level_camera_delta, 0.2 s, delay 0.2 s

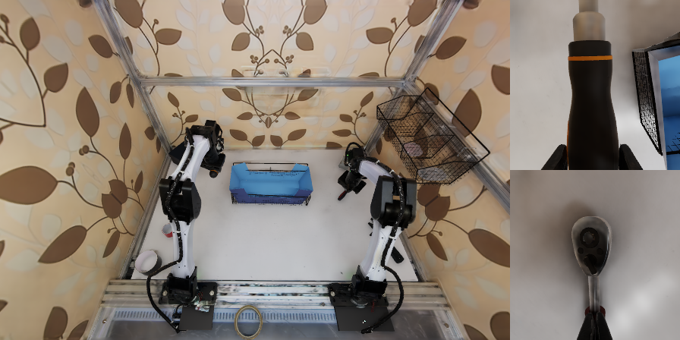R 442 843 569, 15 97 18, 67 3 -74, 0. L -180 716 592, 0 98 17, 97 5 -23, 37. Camera 880, 0 77 63, 100 0 0

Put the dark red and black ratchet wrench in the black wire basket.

R497487493495499502500 L557484495504543504478
